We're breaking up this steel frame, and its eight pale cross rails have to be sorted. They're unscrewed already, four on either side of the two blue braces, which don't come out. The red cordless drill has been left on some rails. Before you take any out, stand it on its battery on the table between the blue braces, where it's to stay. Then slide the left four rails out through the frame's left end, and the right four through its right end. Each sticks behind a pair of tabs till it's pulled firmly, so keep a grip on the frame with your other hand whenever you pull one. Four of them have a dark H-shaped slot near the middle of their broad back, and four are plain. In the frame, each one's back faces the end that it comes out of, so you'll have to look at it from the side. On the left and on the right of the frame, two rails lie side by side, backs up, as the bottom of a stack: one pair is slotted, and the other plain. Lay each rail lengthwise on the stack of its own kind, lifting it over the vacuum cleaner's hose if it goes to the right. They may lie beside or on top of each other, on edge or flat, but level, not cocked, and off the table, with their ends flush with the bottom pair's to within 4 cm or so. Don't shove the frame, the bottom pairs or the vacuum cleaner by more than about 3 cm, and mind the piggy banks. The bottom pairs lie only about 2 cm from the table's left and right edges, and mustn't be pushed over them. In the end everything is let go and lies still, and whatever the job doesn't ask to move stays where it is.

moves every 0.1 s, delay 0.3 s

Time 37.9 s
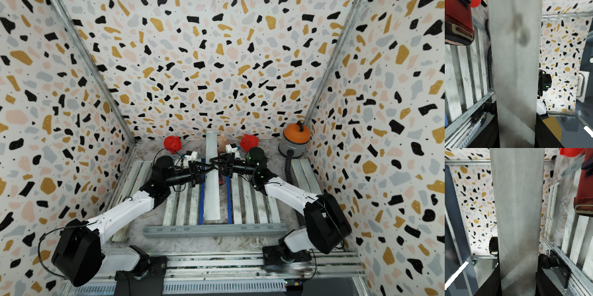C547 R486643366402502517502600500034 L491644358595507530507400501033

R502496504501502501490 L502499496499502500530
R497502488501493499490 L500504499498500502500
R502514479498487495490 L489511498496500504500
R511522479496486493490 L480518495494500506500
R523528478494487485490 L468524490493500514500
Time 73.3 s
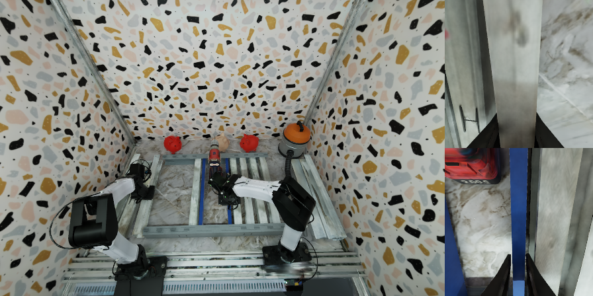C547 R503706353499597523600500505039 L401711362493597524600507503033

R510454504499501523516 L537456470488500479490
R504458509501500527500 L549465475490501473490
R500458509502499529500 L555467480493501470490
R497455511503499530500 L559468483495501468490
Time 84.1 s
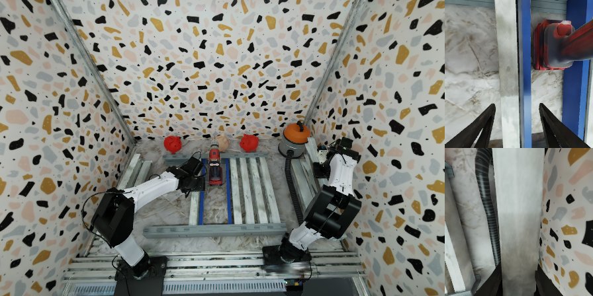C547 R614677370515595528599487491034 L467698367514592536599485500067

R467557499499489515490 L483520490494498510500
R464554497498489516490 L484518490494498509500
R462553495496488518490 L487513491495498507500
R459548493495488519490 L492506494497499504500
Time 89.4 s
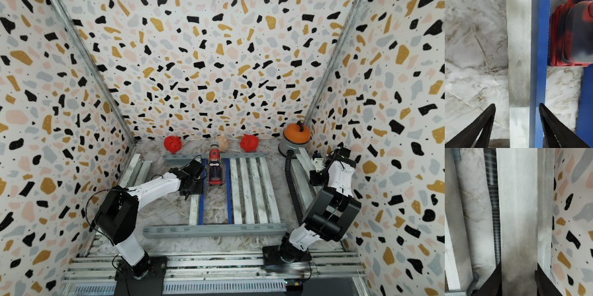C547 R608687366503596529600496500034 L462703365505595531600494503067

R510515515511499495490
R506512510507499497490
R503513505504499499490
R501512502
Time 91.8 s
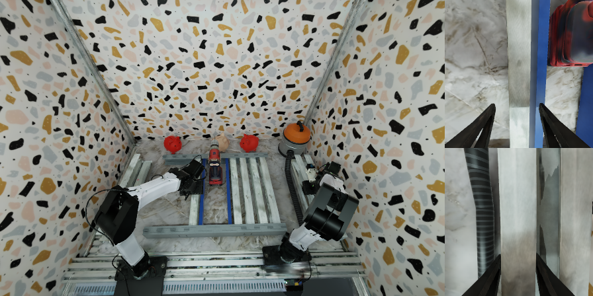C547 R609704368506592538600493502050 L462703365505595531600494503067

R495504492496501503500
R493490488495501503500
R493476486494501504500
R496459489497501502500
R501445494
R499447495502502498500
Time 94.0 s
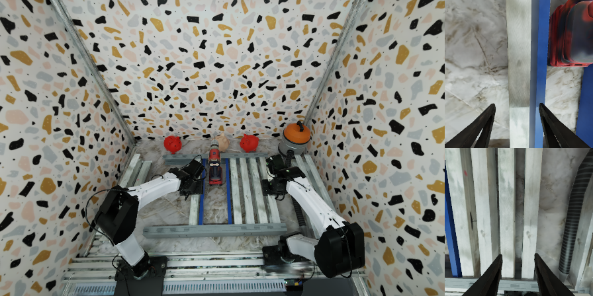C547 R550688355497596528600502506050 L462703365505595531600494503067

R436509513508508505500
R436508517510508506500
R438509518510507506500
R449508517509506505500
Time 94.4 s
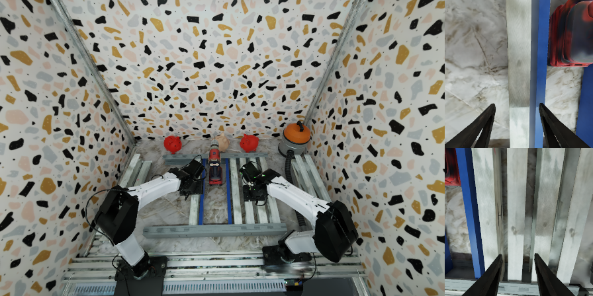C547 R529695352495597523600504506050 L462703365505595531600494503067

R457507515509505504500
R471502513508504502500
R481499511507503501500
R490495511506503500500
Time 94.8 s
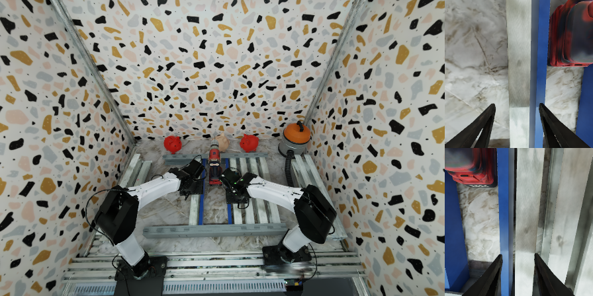C547 R511701352491597525600507507050 L462703365505595531600494503067

R495493510506504500500
R497493509506503499500
R498493509505503499500
R498494509505503499500
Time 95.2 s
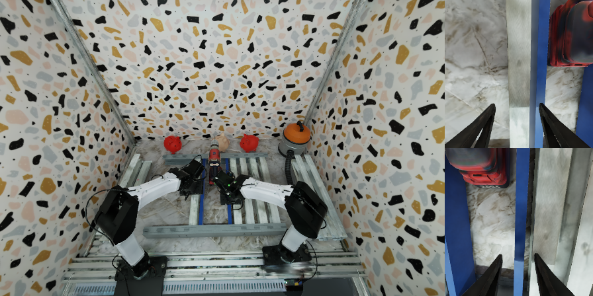C547 R505703353490596526599509507050 L462703365505595531600494503067

R498493509505503499500
R499495507504502499500
R500497504503502499500
R501499502
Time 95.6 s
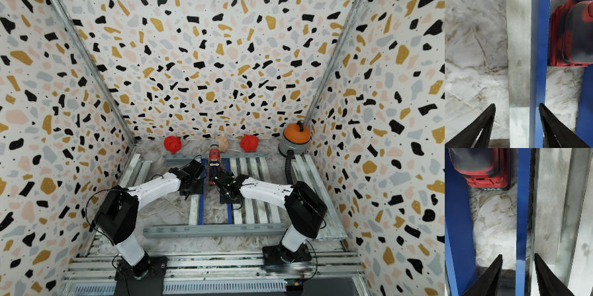C547 R504703354490596528599509506050 L463703365505595531600494503067

hold
hold
hold
hold
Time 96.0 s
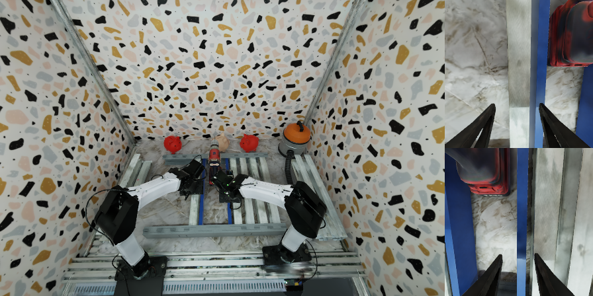C547 R504702355491595531600508504050 L463703365505595531600494503067

L501502500500500500478
L501504500500500500478
L501504500499500500488
L501504500
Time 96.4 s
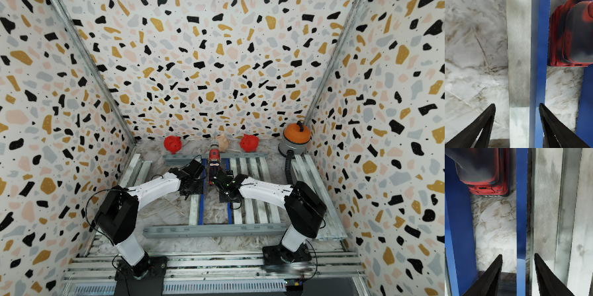C547 R504702355492595531600508504050 L463703365505595531600494503063

L501503500
hold
hold
hold
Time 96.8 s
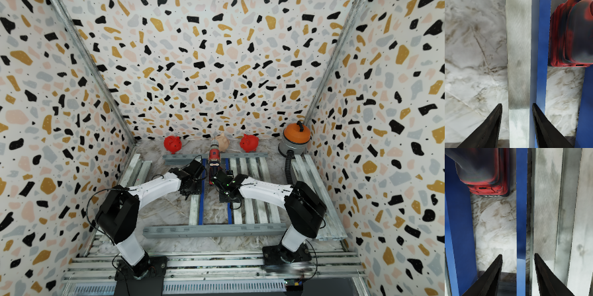C547 R504702355492595531600508504050 L463704365505595531600494503046

hold
R500500499500499500478
R500501499500499500478
R500500499500499500488
hold
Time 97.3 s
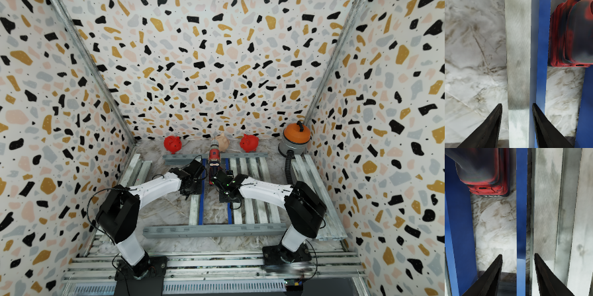C547 R504702355492595531600508504045 L463704365505595531600494503046

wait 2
R501505499499500499500 L499504499499500501500
R501509499498500498500 L499507498
R502514498497500496500 L498511498498500502500
R503517497496500495500 L498514497497500503500
R503520497495500495500 L497518496496500504500
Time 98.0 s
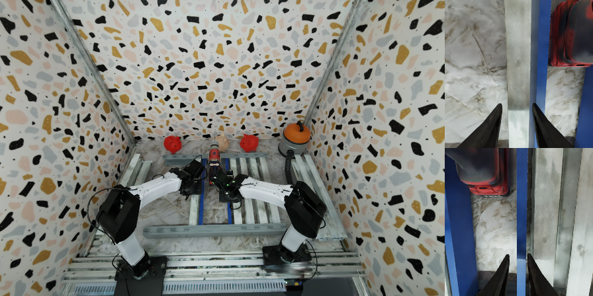C547 R504702355492595531600508504029 L463704365505595530600494503046

R502521496495500496500 L495520495495500505500
R501516497496500498500 L496514496496501504500
R501509498497500499500 L497507497498500503500
R502505497 L498502498
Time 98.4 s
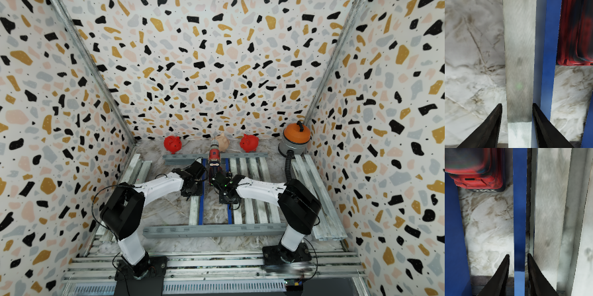C547 R505707355496596528600503504029 L462709365502596527600497503046

R503505497 L498501498
R503505497 L498501498
R503505497 L498501498
R503504497 L498501498
R502504497 L498501498
R502503498 L498501499
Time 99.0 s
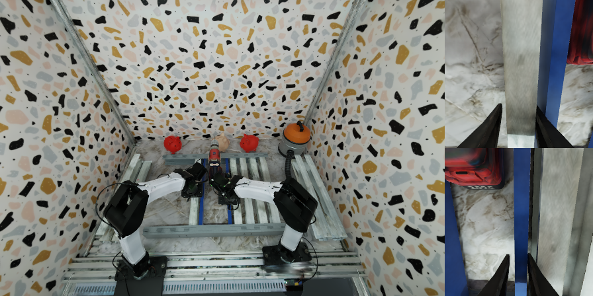C547 R504709355496596527600503504029 L462711364501597525600498503046

R502502498 L498501499
R502501499 L498502498
R502501499 L498502499
R502501499 L498501499
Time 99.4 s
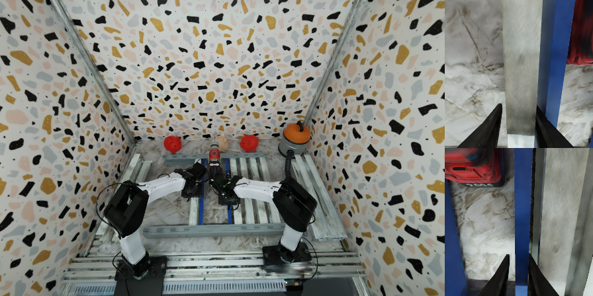C547 R504710354496597526600503504029 L462711364500597525600499503046

R501501499 L498501499
L498501499
L498501499
R502501499 L498501499
R502501499 L498502499
R502501499 L498501499
L498501499
L498501499
L499501499
hold
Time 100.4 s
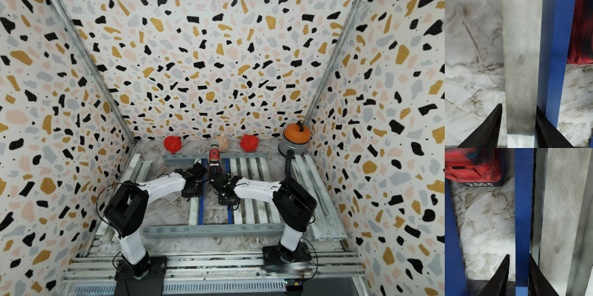C547 R504710354496597525600503504029 L462711364500597525600499503046

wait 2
R504503499499500497472 L502500499500501500460
R506506498498500495472 L506500500500501499460
R503505499499500497486 L502499501500500500465
R501504499499500498485 L502499501500500500465
R518511492495501491485 L481503495497498507465
R535518486492502483490 L460507489494496515490
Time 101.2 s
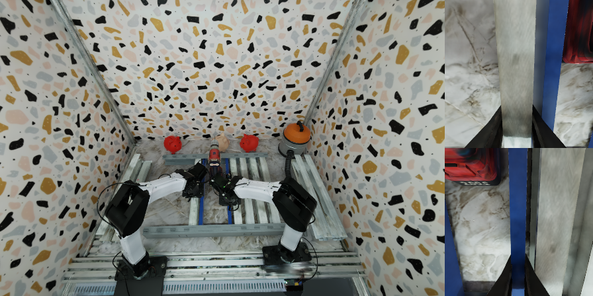C547 R505710354498597525600501504016 L463711364501597525600499502036

R558530467483502473490 L453480506505493520490
R581541448474502463490 L445452524516489525490
R580541449474502463490 L446453524516490525490
R578538450475502464490 L447457523516490524490
R569527462482502469490 L433494488497493527490
R561519473487502472490 L418530452477496531490
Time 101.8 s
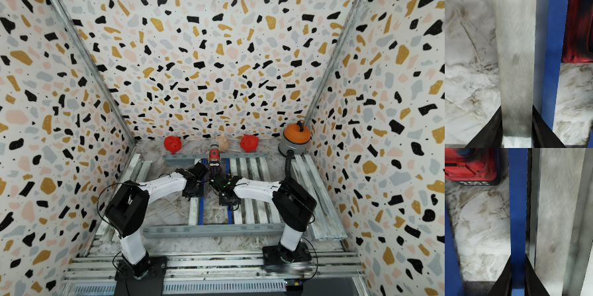C547 R505710354498597525600501504016 L463711364499597525600500502036

R562520473487502472490 L419529453478496531490
R562523472486502471490 L428523457480497528490
R563523472486502471490 L436521459481496526490
R563523472486502471490 L437521459481496525490
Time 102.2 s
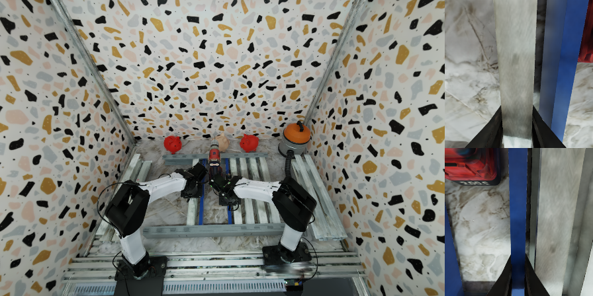C547 R505710354498597525600501504016 L459712363495597524600505503035

R563523472486502471490 L437521459481496525490
R563523472486502471490 L437521459481496525490
R562523472486502471490 L438521459481496525490
R563523472486502471490 L439521459481495524490
R563523472486502471490 L439520460481495524490
R538516482491501482490 L469508482491498517490
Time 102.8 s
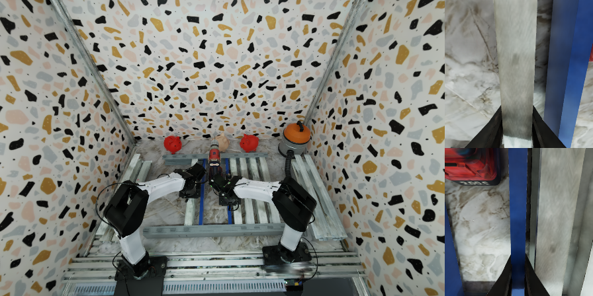C547 R505710354498597525600501504016 L458712363493597524600506502035

R514509493496500492490 L499495505502500509490
R507507495497500495490 L496497503501500510490
R500504499499499499490 L495498503501500508490
R500504498 L479498502501499505490
R500504498 L465497502501499504490
R501504499 L445498501501500503490
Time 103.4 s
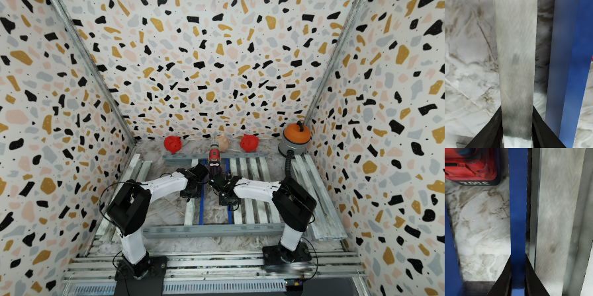C547 R505710354498597525600501504016 L458711363488596524599512502035

R501504499 L427497500501500504490
R501504499 L420497499500500505490
R501504499 L424497498500502504490
R501504499 L430496500501504503490
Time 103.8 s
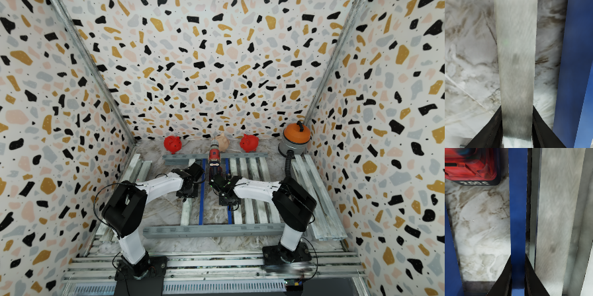C547 R505710354498597525600501504016 L450711364489596525599511503036

R501504499 L431496500502505502490
R501504499 L436495500502505501490
R501504499 L441495500502505500490
R501504499 L453495502502506497490
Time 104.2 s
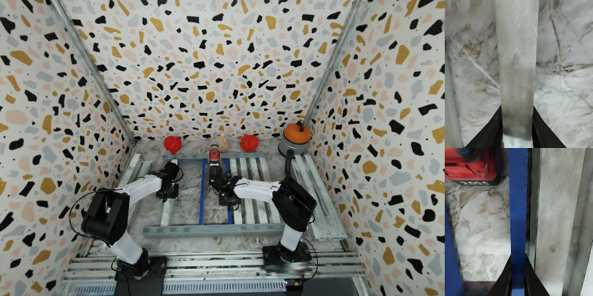C547 R505710354498597525600501504016 L426712363486596523599513506036

R501504499 L460494501503507495490
R501504499 L473493502503506495490
R501504499 L482493503504505496490
R501504499 L495492505504507497490
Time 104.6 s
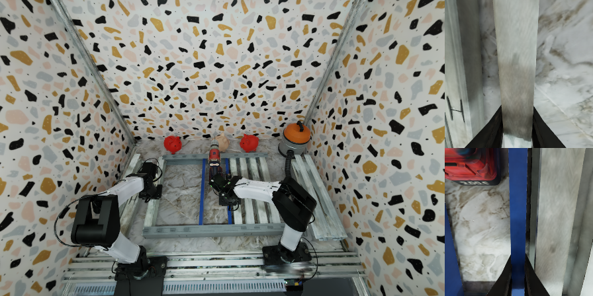C547 R505710354498597525600501504016 L408712361488597521599511507035

R501504499 L500492505504507498490
R501504498 L501492505504506499490
R501504498 L500492505504505500490
R501504499 L499492505504505500490
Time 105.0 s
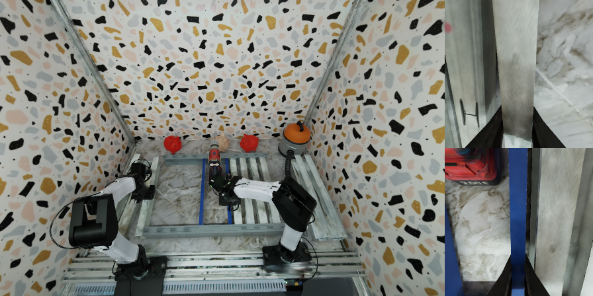C547 R505710354498597525600501504016 L401712361492597521600507507035

R501504499 L499492504504504500490
R501504499 L499492504504503500490
R501504499 L501492505504501499490
R501505499 L502493507504500499490
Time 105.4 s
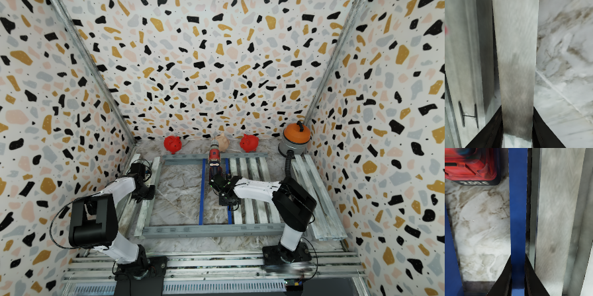C547 R505710354498597525600501504016 L401712361493598521600506504035

R501504499 L501494508504499499490
R501504498 L501495507504499499490
R501504499 L501496507503499499490
R501504499 L500496507503499500490
